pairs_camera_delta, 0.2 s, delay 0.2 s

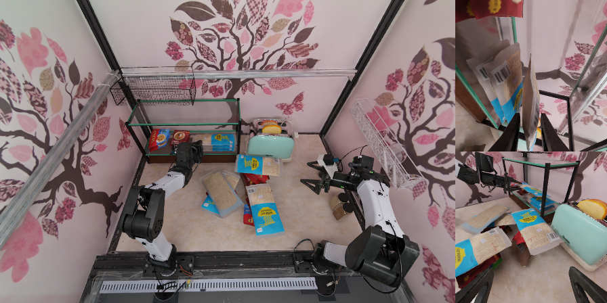R 325 86 746, -80 -17 57, 52 -66 54, 92. L -138 -35 922, 24 -55 80, -2 -83 -56, 24. Camera 883, -1 -64 -77

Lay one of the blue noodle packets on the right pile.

R: position x=+0 y=+0 z=+0 | L: position x=+4 y=-23 z=+31 rotation rx=-0.1 ry=+1.6 rz=+2.2 grip=-3
